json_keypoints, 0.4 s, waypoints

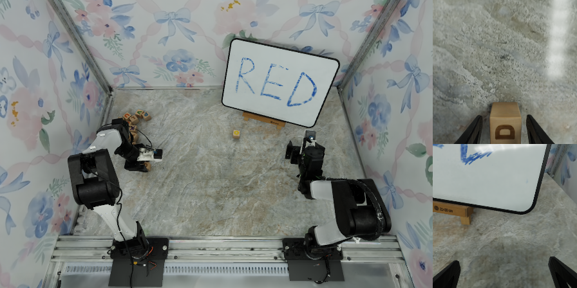R 383 -315 80, 90 -15 -41, -13 -99 8, 93. L 316 326 32, -1 -27 -96, -100 1 1, 47. Camera -104 12 972, 48 2 -88, 1 -100 -2
{"right": {"points": [274.8, -296.7, 129.1, 390.0, -258.5, 75.6, 375.7, -370.6, 84.7]}, "left": {"points": [318.0, 358.2, 147.0, 282.7, 325.8, 32.0, 349.9, 325.4, 31.2]}}

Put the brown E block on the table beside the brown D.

{"right": {"points": [274.8, -296.7, 129.1, 390.1, -258.5, 75.7, 375.8, -370.6, 84.8]}, "left": {"points": [324.5, 363.6, 205.8, 289.2, 329.8, 91.2, 356.4, 335.8, 88.6]}}
